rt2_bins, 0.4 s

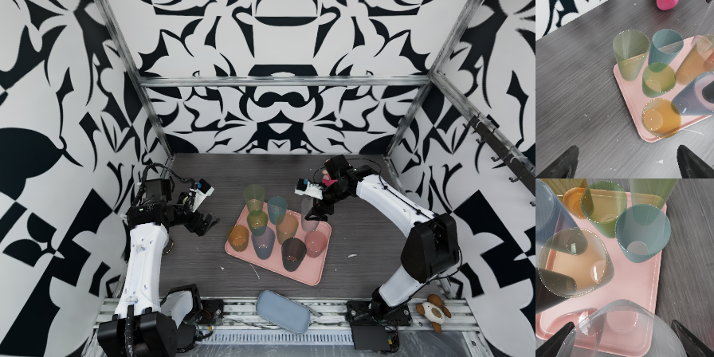R 307 -89 175, 7 55 -83, 98 -18 -4, 82. L 253 259 230, 51 -47 -71, -68 -74 0, 90. Camera -146 61 896, 63 0 -78, 0 -100 0

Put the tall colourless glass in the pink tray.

0 128 127 97 128 128 128 44 128 128 128 128 128 128 0
